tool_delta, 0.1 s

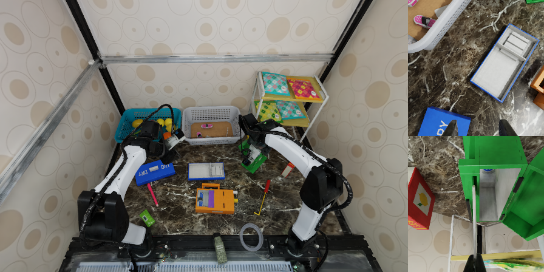R 281 688 507, 42 82 40, -70 1 71, 1. L -123 686 462, 51 78 37, 59 -1 -81, 37. Camera 875, 0 77 64, 100 0 0

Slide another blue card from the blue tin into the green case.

R502500506500500500499 L500500500500500500501
